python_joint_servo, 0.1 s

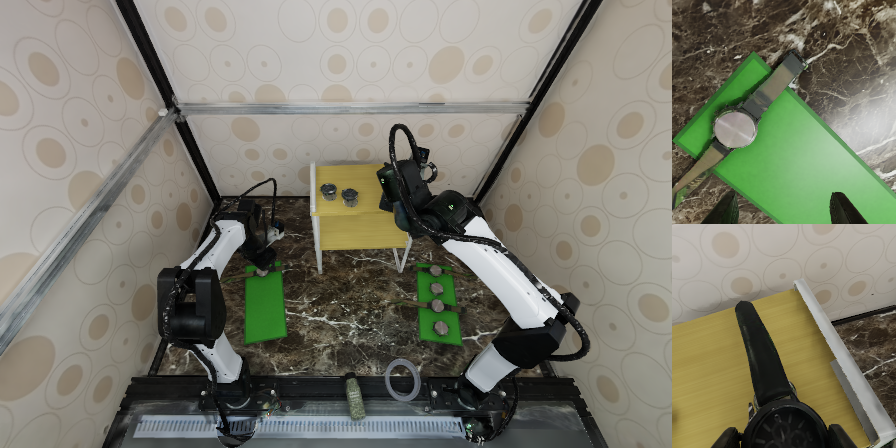R joints 44 95 114 -57 45 37, 383 -112 404, 88 -13 -46, -21 -97 -12, 47. L joints -2 97 77 -61 7 33, 345 274 121, 14 -12 -98, -57 -82 2, 50. Camera -119 53 876, 64 0 -77, 0 -100 1
right.servo_j([0.772, 1.656, 1.989, -0.999, 0.783, 0.651])
right.gripper.move(0.047)
left.servo_j([-0.030, 1.701, 1.353, -1.069, 0.122, 0.573])
left.gripper.move(0.050)

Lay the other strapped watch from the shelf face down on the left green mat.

right.servo_j([0.808, 1.548, 1.876, -0.932, 0.753, 0.751])
right.gripper.move(0.041)
left.servo_j([-0.051, 1.539, 1.213, -0.953, 0.233, 0.477])
